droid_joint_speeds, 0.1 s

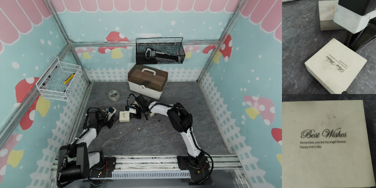R joints 43 129 91 -22 -31 -40, 331 114 22, -2 66 -75, 100 1 -2, 11. L joints 7 69 22 2 43 33, 291 227 84, 61 -61 -51, -70 -71 1, 27. Camera -124 46 887, 62 -1 -78, -1 -100 1

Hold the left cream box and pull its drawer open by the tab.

[0.00, -0.01, -0.02, 0.02, 0.00, 0.00, 0.91, 0.00, 0.00, 0.00, 0.00, 0.00, 0.00, 0.71]
